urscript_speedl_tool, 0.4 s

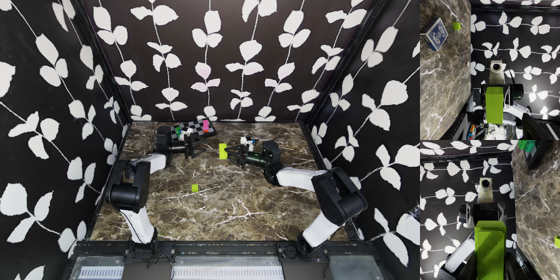R 86 667 483, -94 6 32, 3 99 -10, 30. L -16 669 523, 98 8 18, 7 -100 7, 62. Camera 884, 1 77 64, 100 -2 0

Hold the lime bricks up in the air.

speedl(in_tool([0.002, 0.000, 0.001, 0.02, 0.00, -0.01]), a=5) # right
rq_move(209) # right
speedl(in_tool([-0.018, 0.007, 0.020, -0.08, -0.04, -0.06]), a=5) # left
rq_move(83) # left
